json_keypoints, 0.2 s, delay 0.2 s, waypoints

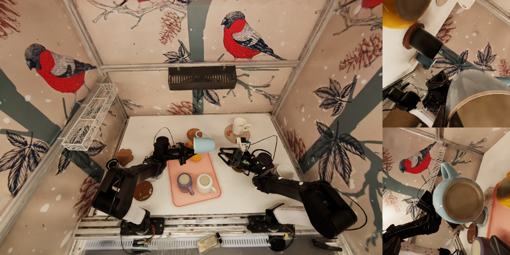R 266 -79 222, 44 90 8, 31 -6 -95, 93. L 295 40 184, 17 -97 -18, 56 -5 83, 5. Camera -124 59 873, 65 0 -76, -2 -100 -2
{"right": {"points": [214.0, -186.1, 212.3, 249.0, -75.0, 275.6, 283.7, -82.2, 168.6]}, "left": {"points": [274.7, 156.3, 204.8, 302.5, 39.4, 194.1, 288.3, 40.7, 173.2]}}

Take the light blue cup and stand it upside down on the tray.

{"right": {"points": [216.7, -187.4, 218.3, 251.4, -77.9, 284.6, 288.6, -83.5, 178.0]}, "left": {"points": [276.8, 155.4, 221.2, 302.1, 37.8, 216.5, 292.7, 38.2, 198.8]}}
